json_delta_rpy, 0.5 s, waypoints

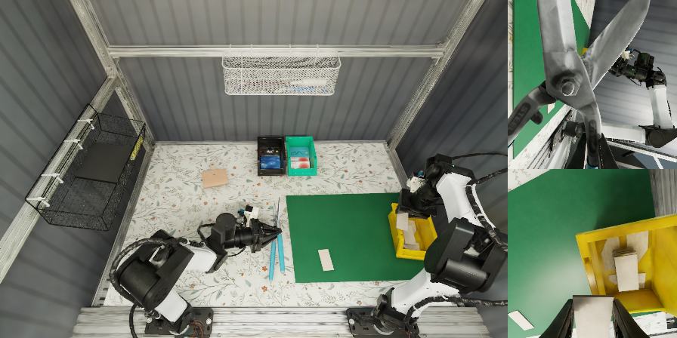R 300 -428 126, 10 3 -99, -34 -94 -6, 34. L 233 2 128, 20 -97 -16, 20 -12 97, 13. Camera -108 61 900, 61 2 -79, 0 -100 -2

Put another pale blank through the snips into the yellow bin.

{"right": {"position": {"x": -13.8, "y": -50.1, "z": -61.4}, "rotation": {"roll": -3.7, "pitch": -0.6, "yaw": 12.4}, "grip": 0.24}, "left": {"position": {"x": 0.2, "y": 0.0, "z": 0.0}, "rotation": {"roll": 0.0, "pitch": 0.1, "yaw": 0.0}, "grip": 0.00}}
